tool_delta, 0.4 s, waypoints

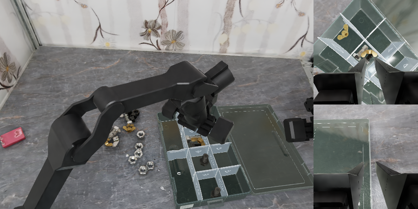R 416 636 434, -20 85 48, 98 14 16, 22. L 118 613 422, 21 97 15, 81 -9 -58, 17. Camera 701, 0 76 64, 100 0 0

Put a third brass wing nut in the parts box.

R500500500500500500501 L450341483516481437501
